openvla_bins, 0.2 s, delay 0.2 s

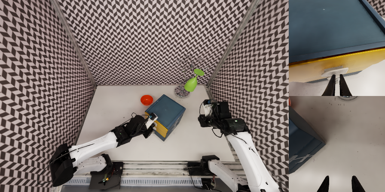R 351 141 724, -4 9 100, 100 -7 5, 30. L 55 185 747, 70 -3 71, 57 62 -53, 6. Camera 889, -2 -63 -78

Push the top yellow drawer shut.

128 128 128 128 128 128 82 128 129 128 129 128 128 15
